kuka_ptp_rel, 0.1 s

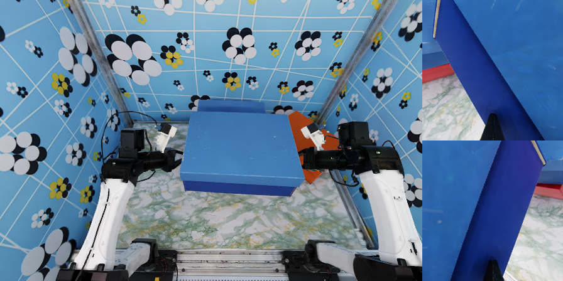R joints -1 69 87 -77 -48 4, 244 -188 343, 37 73 -58, 30 -68 -67, 0. L joints -2 63 71 -49 53 -3, 264 162 332, 41 -81 -41, -58 -58 57, 0. Camera -118 73 885, 63 0 -77, 1 -100 0

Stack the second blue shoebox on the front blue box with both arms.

R: PTP_REL {A1 0.12, A2 -0.22, A3 -0.24, A4 0.43, A5 0.03, A6 0.30}
L: PTP_REL {A1 -0.07, A2 -0.01, A3 0.04, A4 -0.11, A5 -0.31, A6 0.10}
